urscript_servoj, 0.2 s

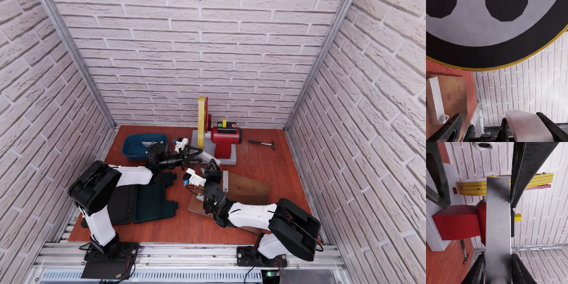R joints 59 80 30 51 59 -86, 301 -90 230, 100 0 -1, 1 -7 100, 27. L joints -29 106 52 52 47 -82, 354 -31 207, 25 -97 -1, -9 -4 100, 82. Camera -132 -80 887, 65 -1 -76, 2 -100 3
servoj([1.0232, 1.3979, 0.5204, 0.8845, 1.0225, -1.4991]) # right
rq_move(178) # right
servoj([-0.5004, 1.8417, 0.9012, 0.9096, 0.8161, -1.4392]) # left
rq_move(20) # left

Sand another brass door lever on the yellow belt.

servoj([1.0364, 1.3329, 0.6898, 0.2731, 1.0315, -1.1000]) # right
rq_move(255) # right
servoj([-0.4822, 1.8334, 0.8821, 0.9488, 0.8844, -1.5436]) # left
rq_move(21) # left
